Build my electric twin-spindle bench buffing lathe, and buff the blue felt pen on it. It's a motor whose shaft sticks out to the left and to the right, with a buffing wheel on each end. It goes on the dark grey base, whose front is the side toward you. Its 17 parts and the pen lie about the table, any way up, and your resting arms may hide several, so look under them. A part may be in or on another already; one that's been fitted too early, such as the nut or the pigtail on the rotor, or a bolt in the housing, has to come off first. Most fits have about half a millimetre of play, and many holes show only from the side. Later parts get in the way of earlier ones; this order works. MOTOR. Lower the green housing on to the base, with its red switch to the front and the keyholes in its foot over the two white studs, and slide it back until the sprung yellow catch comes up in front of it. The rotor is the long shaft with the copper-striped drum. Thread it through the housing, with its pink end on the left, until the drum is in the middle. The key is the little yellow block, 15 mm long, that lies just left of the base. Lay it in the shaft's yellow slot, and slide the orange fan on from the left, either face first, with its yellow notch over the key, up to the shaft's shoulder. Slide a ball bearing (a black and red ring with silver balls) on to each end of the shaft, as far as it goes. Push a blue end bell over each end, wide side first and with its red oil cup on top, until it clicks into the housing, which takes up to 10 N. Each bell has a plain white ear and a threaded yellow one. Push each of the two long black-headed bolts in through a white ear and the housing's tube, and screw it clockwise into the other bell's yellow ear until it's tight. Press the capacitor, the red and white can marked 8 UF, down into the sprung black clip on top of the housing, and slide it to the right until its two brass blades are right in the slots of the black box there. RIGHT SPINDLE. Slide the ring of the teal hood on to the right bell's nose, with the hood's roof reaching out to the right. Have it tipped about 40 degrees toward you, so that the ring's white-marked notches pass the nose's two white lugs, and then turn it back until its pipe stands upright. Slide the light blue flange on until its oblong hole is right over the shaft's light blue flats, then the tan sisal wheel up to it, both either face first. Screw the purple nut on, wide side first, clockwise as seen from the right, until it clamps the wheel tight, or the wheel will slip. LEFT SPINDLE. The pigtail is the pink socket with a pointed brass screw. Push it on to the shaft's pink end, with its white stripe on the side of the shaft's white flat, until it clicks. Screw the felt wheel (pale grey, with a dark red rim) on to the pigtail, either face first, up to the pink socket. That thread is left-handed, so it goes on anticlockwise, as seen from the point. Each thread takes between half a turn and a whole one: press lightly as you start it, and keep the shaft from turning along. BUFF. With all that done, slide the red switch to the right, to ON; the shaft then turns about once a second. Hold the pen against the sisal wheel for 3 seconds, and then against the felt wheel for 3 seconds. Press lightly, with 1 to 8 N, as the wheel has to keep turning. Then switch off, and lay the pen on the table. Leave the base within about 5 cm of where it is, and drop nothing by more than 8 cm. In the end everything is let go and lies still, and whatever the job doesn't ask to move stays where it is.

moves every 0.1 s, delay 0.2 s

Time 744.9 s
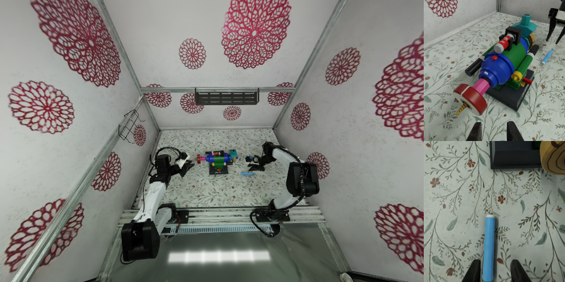C550 R561703353442581499498500600027 L465676348574537556560501420023

hold
hold
hold
hold
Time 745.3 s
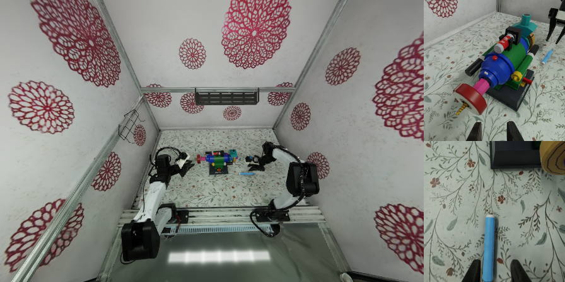C550 R561703353442581499498500600027 L465676348574537556560501420023

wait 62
L496509513496480502505
L492518525492460503505
L513527520490452501500
L528528516491450498500
L543535508490451498500
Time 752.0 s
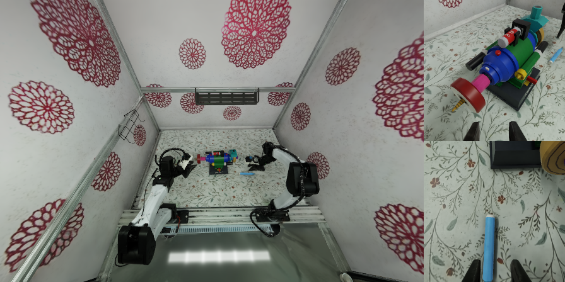C550 R561703353442581499498500600027 L471682348562545564572498431027

L547536508491450499500
L550538509492452502500
L552525513497455503500
L541503520504461499500
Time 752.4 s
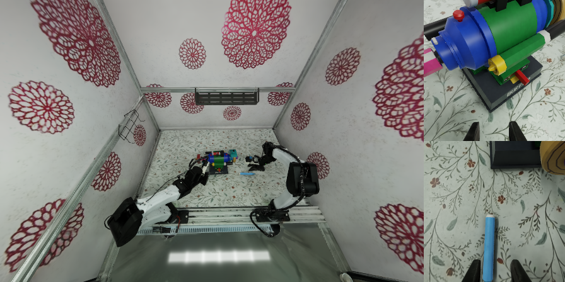C550 R561703353442581499498500600027 L494703340538565566588498452027

L532496519505469499500
L507498513504478501500
L493500509503485503500
L485500506503489504500
